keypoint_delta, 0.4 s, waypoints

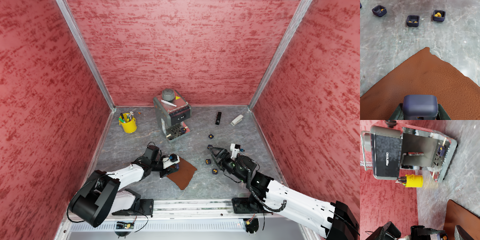R 178 686 357, -62 24 75, 31 95 -5, 65. L -18 804 325, 80 57 17, 19 3 -98, 30. Camera 870, 1 77 64, 100 -1 0

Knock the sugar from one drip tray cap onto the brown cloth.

R501500500499491500499501500 L546472502388586486393589465
